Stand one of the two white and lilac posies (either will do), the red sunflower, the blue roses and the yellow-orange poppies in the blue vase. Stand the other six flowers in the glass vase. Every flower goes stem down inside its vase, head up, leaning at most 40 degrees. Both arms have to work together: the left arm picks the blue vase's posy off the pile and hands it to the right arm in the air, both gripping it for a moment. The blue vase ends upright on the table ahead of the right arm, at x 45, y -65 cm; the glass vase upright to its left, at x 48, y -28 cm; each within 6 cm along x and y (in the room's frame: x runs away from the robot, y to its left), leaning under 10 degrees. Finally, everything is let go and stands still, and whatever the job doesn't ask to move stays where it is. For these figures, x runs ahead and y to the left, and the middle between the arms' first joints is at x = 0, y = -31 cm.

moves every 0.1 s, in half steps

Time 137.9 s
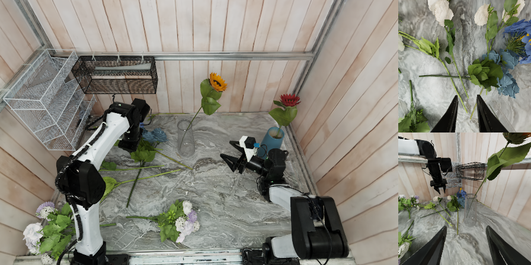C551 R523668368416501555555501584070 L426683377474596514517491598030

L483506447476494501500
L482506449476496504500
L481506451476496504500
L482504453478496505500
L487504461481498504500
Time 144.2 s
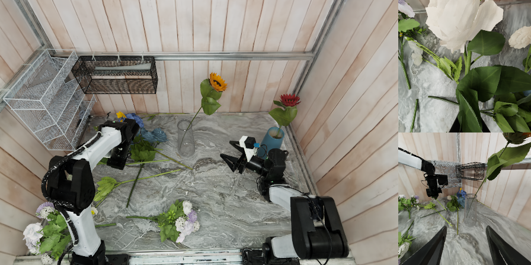C551 R523668368416501555555501584070 L408700364458591498502503600002

L506468490
L506470494504498498499
L507470497507498497499
L507472500507498497499
L507478500507500497499
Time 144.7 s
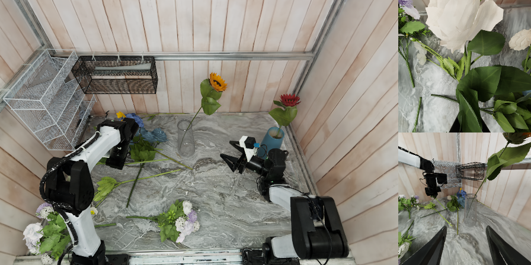C551 R523668368416501555555501584070 L408697363458591499501502600002

L506488501
L504498500
L502504501
L502504501
L502504501
L502504501
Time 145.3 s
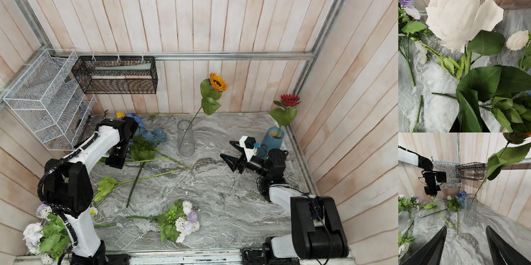C551 R523668368416501555555501584070 L409695363459591500501501600002

L502504501
L501504503
L501504503
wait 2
L503464518509510508499
L504426535521520515499
L504390550530530524499
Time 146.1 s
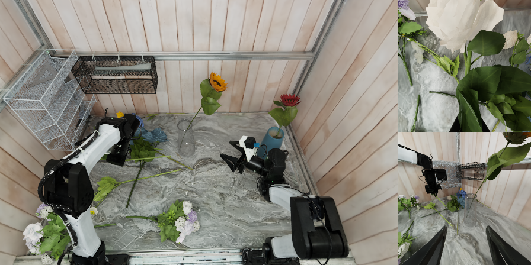C551 R523668368416501555555501584070 L411691366458591507506495600002

L497370550536534529499
L494362548536534532499
L494362548537534535499
L499364551538534538499
L504366554538532538499
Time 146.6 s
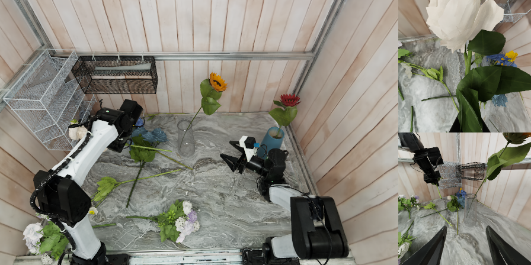C551 R523668368416501555555501584070 L414668375451580535530478593002

L509364557540532537499
L513360558544532535499
L517362556546532536499
L523360554549532535499
L529360556550532534499
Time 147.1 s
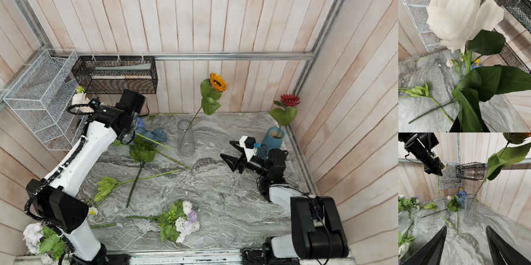C551 R523668368416501555555501584070 L419651384450563559553469579002

L534364554551530532499
L536374551551530532499
L543382548551530532499
L547388546552530530499
L552382545556530528499
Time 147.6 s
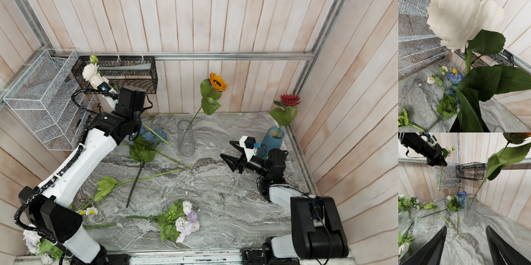C551 R523668368416501555555501584070 L429634393459537583577465553002

L556382539557530526499
L559380534559530523499
L565382529558534520499
L568382524558536520499
L572384517561538519499
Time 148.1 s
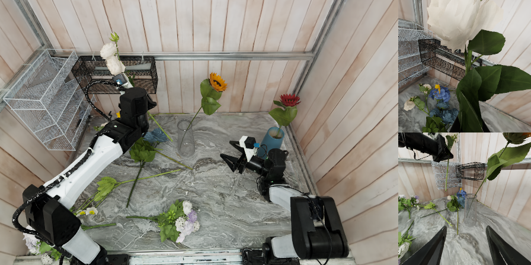C551 R523668368416501555555501584070 L441624400474512596591470528002

L574386511561538519499
L578392507561538519499
L581396503561540519499
L585412504558540520499
L589432504554540522499
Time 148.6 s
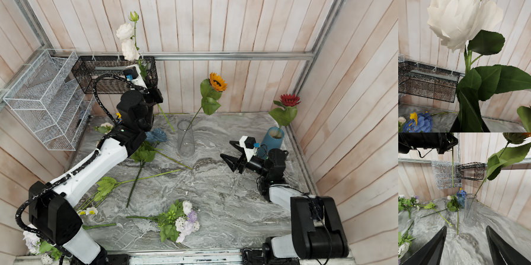C551 R523668368416501555555501584070 L453611403494487599597478503002

L593448502553540524499
L593452495553542524499
L566454489544532516499
L558456482545530514499
L553458479544526513499
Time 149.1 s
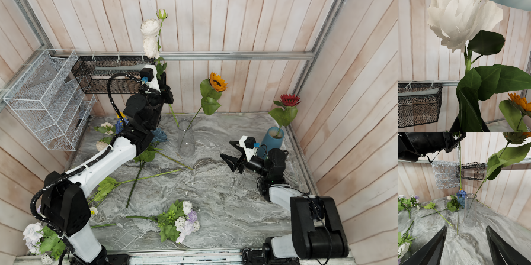C551 R523668368416501555555501584070 L467609405518471594598493479002

L553464479542526512499
L539474482534520510499
L535474482532518506499
L529470480530516505499
L526472481531516503499
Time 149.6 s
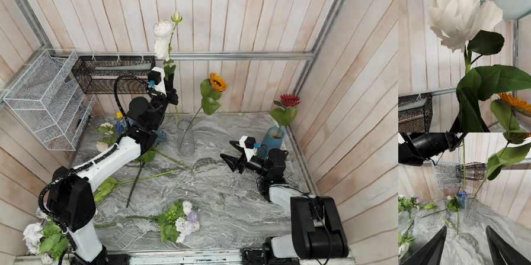C551 R523668368416501555555501584070 L474608405531462587595503468002

L525474483528514504499
L523472482529514502499
L522470480529514502499
L520466479529514502499
L513462480526510500499
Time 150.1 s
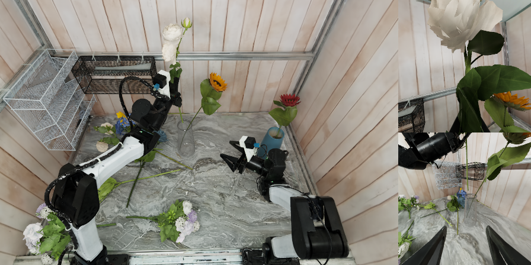C551 R523668368416501555555501584070 L479609405540459582591509461002

L507460481525506497499
L500456481524504496499
L497456482523504493499
L497458482521504492499
L497458482521502492499
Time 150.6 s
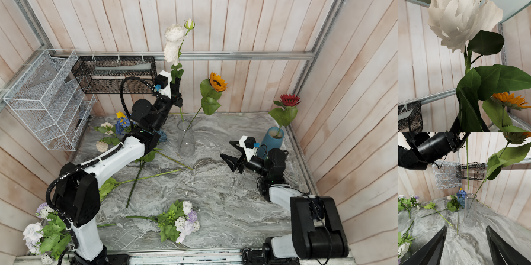C551 R523668368416501555555501584070 L481609404542458580590512459002

L496462483519502493499
L495468485515500495499
L495476490512500496499
L497484493507500497499
L499494497
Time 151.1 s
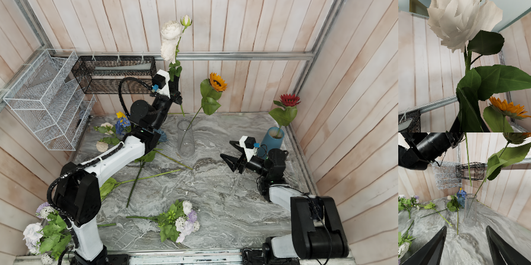C551 R523668368416501555555501584070 L480604402541450576590513459002

hold
L501506503
L500506504
L501506503
L501506503
L501506503
L501506503
L501506503
L501506503
L506536499501498503507
L510564495503496507500
L513592491505494508500
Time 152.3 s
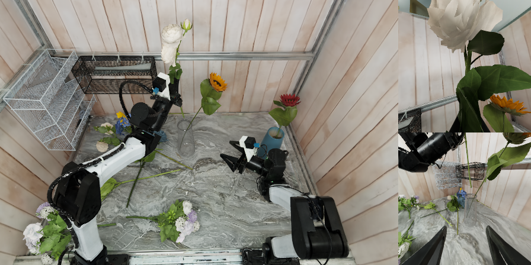C551 R523668368416501555555501584070 L480606402541449576591514460002

L511574493503494507500
L507566497505496503500
L498556496508496498500
L493542496509496496500
L497560501507496497500
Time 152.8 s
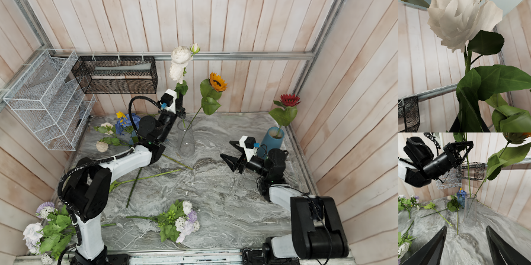C551 R523668368416501555555501584070 L483623403543452576590518460002

L498568503504496498500
L496552500504496498500
L500560504498496503500
L505562508494496506500
L503550507494498506500
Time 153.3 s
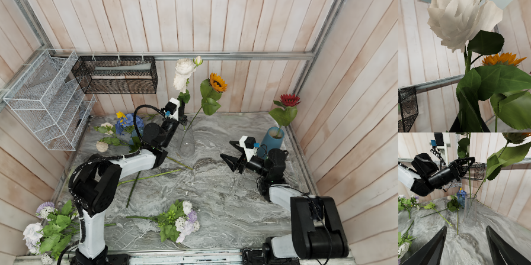C551 R523668368416501555555501584070 L485635405544455578590519460002

L509566513486498510500
L513578517482498514500
L511568516484496514500
L514582518480496516500
L516584520480498516500
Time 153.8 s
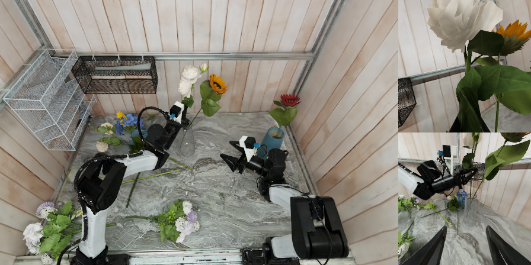C551 R523668368416501555555501584070 L486643407546463581589522460002

L517578518480498516500
L511560512484498511500
L510548511486498510500
L509538508490498508500
L508536510490498508500
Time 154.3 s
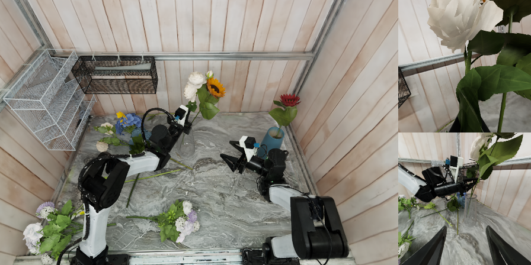C551 R523668368416501555555501584070 L489655410548475584587525458002

L508534510491498506500
L507526507494498506500
L506518506495498504500
L506512506497498505500
L505516508497498505500
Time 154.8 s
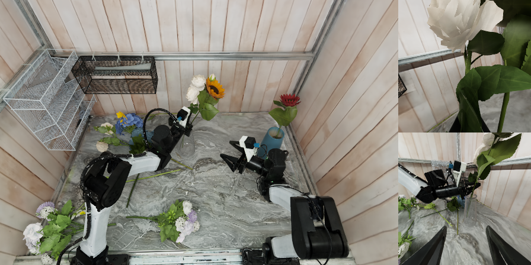C551 R523668368416501555555501584070 L489659411549480585586526457002

L506518506497498505500
L504516505
L503508502
hold
L502494501
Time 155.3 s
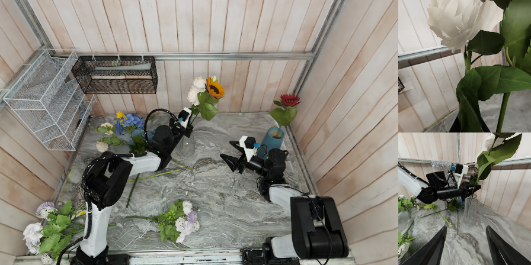C551 R523668368416501555555501584070 L490662412549483586586527456002

L502494501
L502494501
L500494500
hold
hold
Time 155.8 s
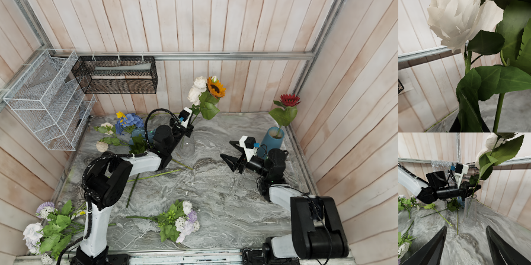C551 R523668368416501554555501584070 L490662412549483585586527456002

hold
hold
L499498502501498498519
L500498500501498498519
L500498500501500498511
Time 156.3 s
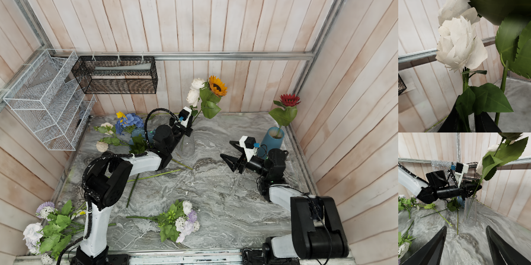C551 R523668368416501554555501584070 L490661412548482586587527458020

L502502497
hold
hold
L486500473
L472498447
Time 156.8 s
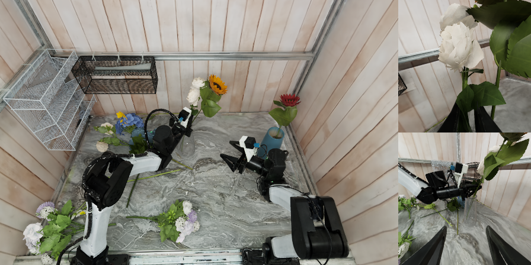C551 R523668368416501554555501584070 L490661412548481586587527458020

L458496424
L463482434
L459460434502498497500
L453446428505498496500
L447448419503496495500
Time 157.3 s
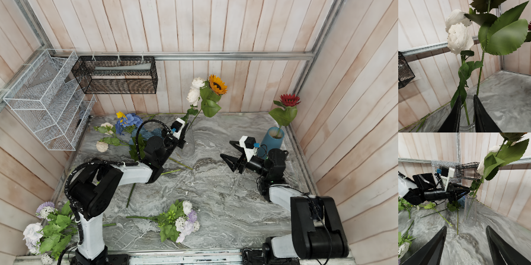C551 R523668368416501554555501584070 L482665398548488587586527456020

L437450423497490493500
L430458430488484493500
L444472451487484494500
L439490462475478494500
L432510469463474496500
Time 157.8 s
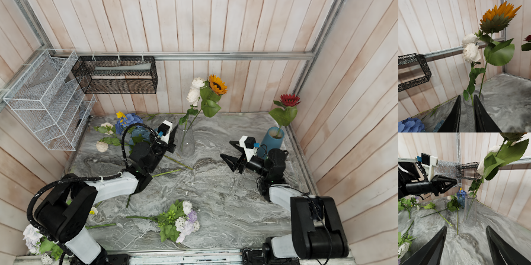C551 R523668368416501554555501584070 L473656387541489590590522462020

L417526462452468498500
L411524458448466496500
L407530456446464497500
L409546457442464499500
L406554458439462500500
